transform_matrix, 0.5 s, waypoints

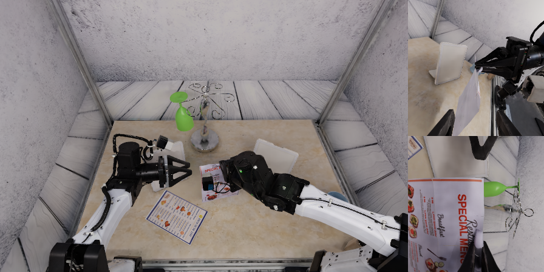R 284 6 286, 74 46 -49, 50 11 86, 8. L 271 124 281, 15 -98 -9, -84 -18 51, 47. Camera -131 73 903, 66 -1 -75, -1 -100 0
right matrix: -0.452 0.496 0.742 0.284 0.880 0.114 0.460 0.006 0.144 0.861 -0.488 0.286; gripper: 0.008
left matrix: 0.515 -0.843 0.154 0.271 0.003 -0.178 -0.984 0.124 0.857 0.507 -0.089 0.281; gripper: 0.047

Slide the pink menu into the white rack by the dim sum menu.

right gripper: 0.000
left matrix: 0.517 -0.841 0.158 0.280 0.001 -0.184 -0.983 0.067 0.856 0.508 -0.094 0.277
